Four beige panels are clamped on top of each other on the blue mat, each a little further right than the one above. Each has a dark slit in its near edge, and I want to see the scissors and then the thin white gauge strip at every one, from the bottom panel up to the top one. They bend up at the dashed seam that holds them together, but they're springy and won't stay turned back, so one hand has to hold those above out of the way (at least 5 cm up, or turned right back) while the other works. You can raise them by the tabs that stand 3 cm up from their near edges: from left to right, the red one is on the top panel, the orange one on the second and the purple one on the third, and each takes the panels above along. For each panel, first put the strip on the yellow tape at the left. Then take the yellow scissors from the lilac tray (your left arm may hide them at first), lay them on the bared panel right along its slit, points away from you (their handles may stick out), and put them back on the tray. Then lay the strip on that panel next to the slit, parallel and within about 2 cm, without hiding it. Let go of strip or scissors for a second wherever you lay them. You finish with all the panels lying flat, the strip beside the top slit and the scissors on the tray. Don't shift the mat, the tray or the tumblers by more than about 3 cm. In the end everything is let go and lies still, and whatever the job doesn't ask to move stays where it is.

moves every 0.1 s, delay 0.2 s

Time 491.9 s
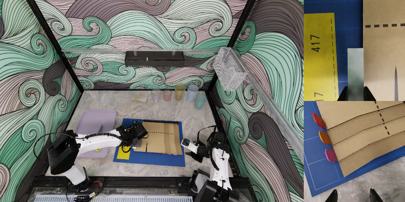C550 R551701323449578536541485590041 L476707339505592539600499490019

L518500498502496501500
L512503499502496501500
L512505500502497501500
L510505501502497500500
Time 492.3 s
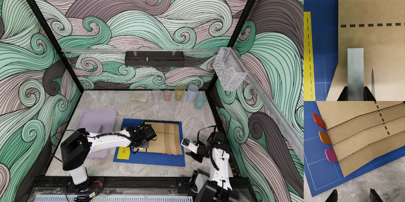C550 R551701323449578536541485590041 L483709338503592539600500492019

L509502502503498499500
L507501503503498498500
L506499502503499499500
L504502501503499499500
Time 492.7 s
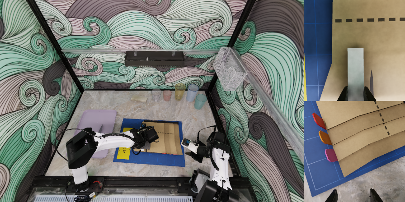C550 R551701323449578536541485590041 L485712337502592538600501493019

L502505500
L501505499
L500504499
L500503499
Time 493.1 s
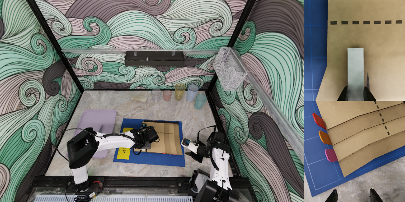C550 R551701323449578536541485590041 L486714338504592539600499493019

hold
hold
hold
hold
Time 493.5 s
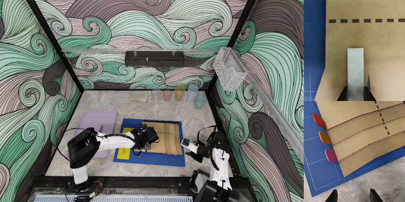C550 R551701323449578536541485590041 L486715338504592539600498493019

hold
hold
hold
hold
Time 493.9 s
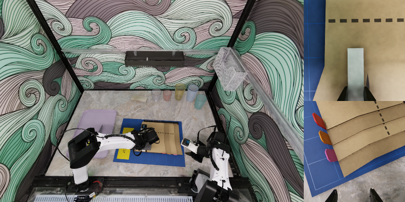C550 R551701323449578536541485590041 L486715338504591541600499494019

hold
hold
hold
hold
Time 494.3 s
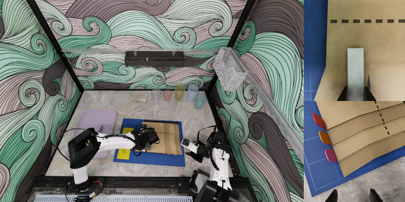C550 R551701323449578536541485590041 L486715338503591541600499494019

hold
hold
hold
L502499500500500500522
L502499500500500500522
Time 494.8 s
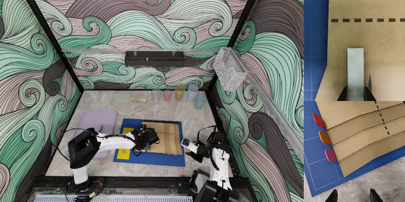C550 R551701323449578536541485590041 L485715338503591541600500494019

L502499500500500500514
L502498501
L502497502
L502498502
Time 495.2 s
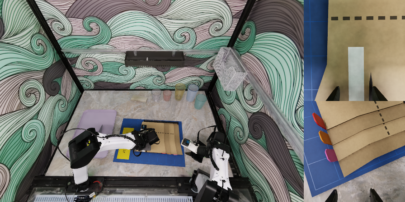C550 R551701323449578536541485590041 L485715337502591541600501494039

L501491501
L500484501
L499475500
L499466500
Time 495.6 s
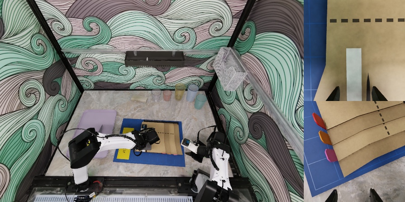C550 R551701323449578536541485590041 L486714338502591541600500494039

L498461499
L497457499
L496461498
L495468498
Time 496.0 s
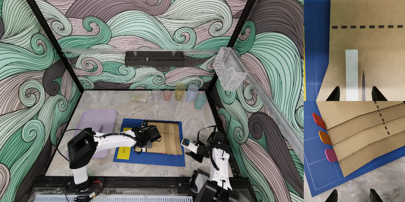C550 R551701323449578536541485590041 L487705338502591541600501494039

L494479498
L494486498
L495489498
L497489499
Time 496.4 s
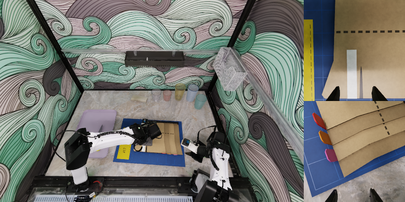C550 R551701323449578536541485590041 L487700338501592540600502494039

L498489500
L499490500
L499494500
hold
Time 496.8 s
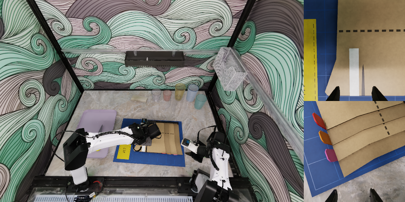C550 R551701323449578536541485590041 L486697338502591541600500494039

L499502500
L499502500
L499502500
L500502500
L500502500
L500502500
L500502500
L500502500
L500502500
L500502500
L500502500
L500502500
L500502500
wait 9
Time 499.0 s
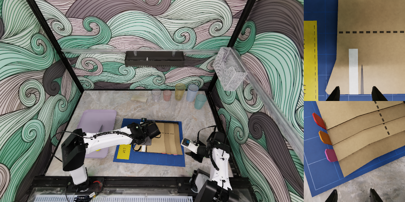C550 R551701323449578536541485590041 L486697338503591541600500494039

hold
hold
hold
hold
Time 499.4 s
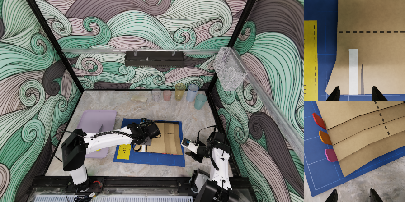C550 R551701323449578536541485590041 L486697338503591541600500494039

hold
